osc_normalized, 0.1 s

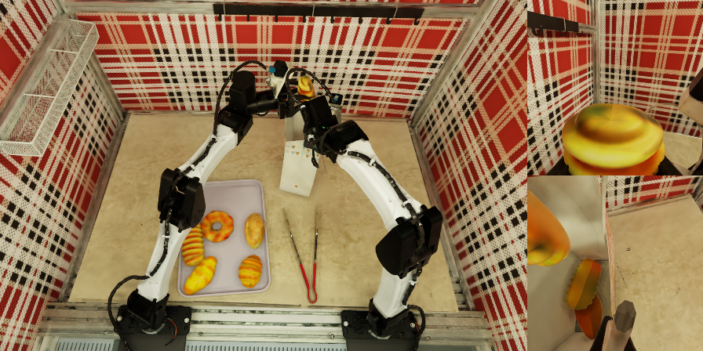R 451 -156 261, 67 -19 -72, -28 -96 0, 2. L 545 -96 337, 27 -96 5, -96 -27 2, 51. Camera -125 15 970, 53 0 -85, 2 -100 1

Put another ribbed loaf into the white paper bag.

[0.000, 0.000, 0.000, 0.000, 0.000, 0.000, 1.00, 0.001, -0.001, -0.011, 0.002, -0.008, 0.001, 0.02]
